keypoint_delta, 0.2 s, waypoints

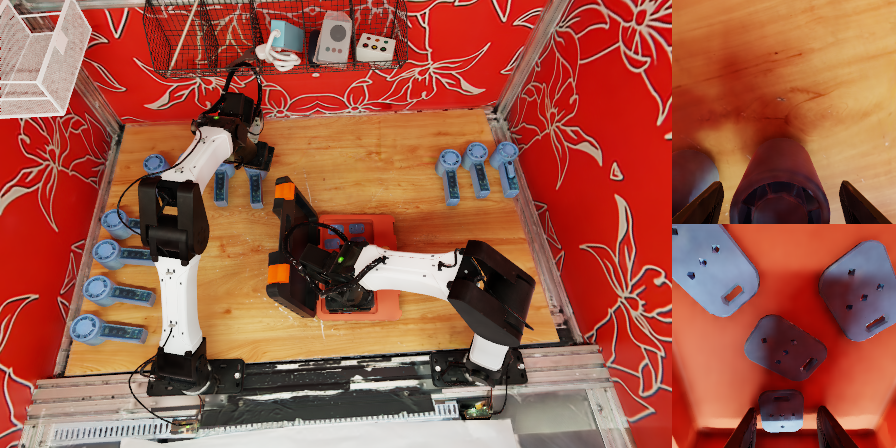R 27 865 248, 1 100 -1, 100 -1 5, 40. L -220 828 629, 5 92 38, 98 4 -21, 80. Camera 888, 0 88 47, 100 0 0

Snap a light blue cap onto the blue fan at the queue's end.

R498502500502500503493501503 L498515501505501495496500497
